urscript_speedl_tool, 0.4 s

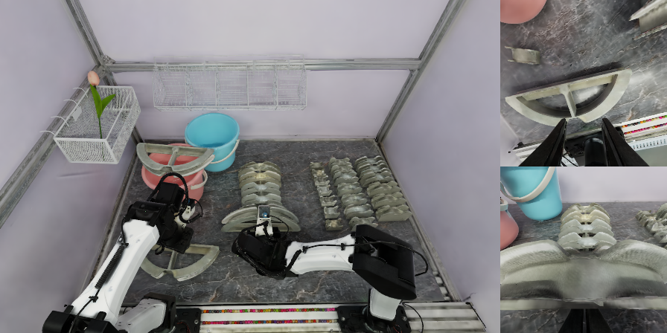R 39 776 392, -3 45 89, 100 3 2, 5. L -210 734 309, 2 99 16, 95 3 -32, 46. Camera 864, 0 77 64, 100 0 0

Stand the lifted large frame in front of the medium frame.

speedl(in_tool([-0.023, 0.013, 0.017, -0.04, -0.01, -0.03]), a=5) # right
rq_move(255) # right
speedl(in_tool([0.000, 0.000, 0.000, 0.00, 0.00, 0.00]), a=5) # left
rq_move(127) # left
